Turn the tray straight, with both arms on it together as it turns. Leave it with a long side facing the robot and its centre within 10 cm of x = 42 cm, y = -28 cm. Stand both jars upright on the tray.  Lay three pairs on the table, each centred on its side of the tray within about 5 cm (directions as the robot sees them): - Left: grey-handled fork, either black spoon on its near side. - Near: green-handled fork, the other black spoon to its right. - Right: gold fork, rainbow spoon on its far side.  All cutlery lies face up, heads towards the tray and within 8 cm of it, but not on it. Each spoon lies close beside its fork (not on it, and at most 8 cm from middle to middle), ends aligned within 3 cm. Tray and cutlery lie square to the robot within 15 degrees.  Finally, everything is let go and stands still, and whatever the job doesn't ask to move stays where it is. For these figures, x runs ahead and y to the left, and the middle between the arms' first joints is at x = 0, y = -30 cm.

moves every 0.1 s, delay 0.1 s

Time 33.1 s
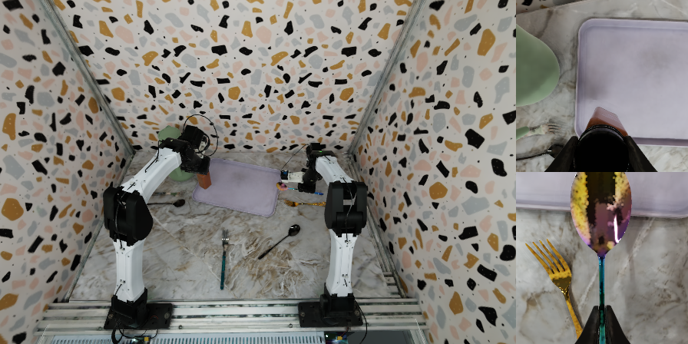C550 R553710399482597516517487598004 L451684407510589544598499480043

R512522504502483500496 L545514529506515499490
R498520504503488501496 L531522520505511499490
R495509504504493501496 L516520513505507499490
R495502504504496501496 L511514514507505498490
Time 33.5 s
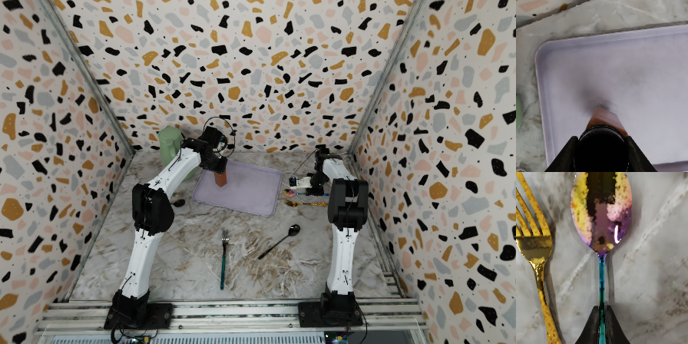C550 R560720400481597511502489599004 L464694414515590541594500466043

R496498504503497501496 L510503515508503497490
R497498503503498501496 L509497514508503497490
R497497504 L508497510506502498490
R497497503 L507497507505502499490
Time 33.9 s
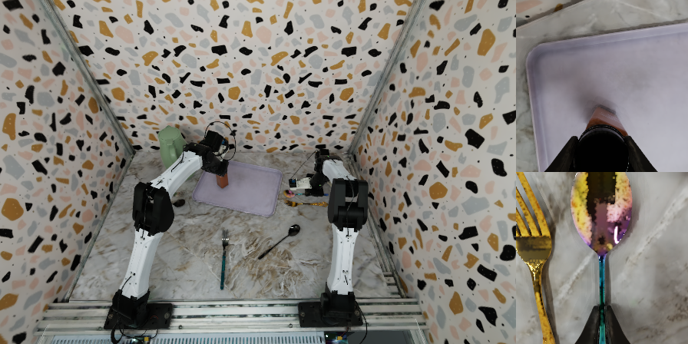C550 R560721400480597512500488599004 L465698416517588544594500465044

R497497503 L506496506504502499490
R497498503 L505496504503502499490
R497498503 L505496504502502499490
R497498502 L505496503502502499490
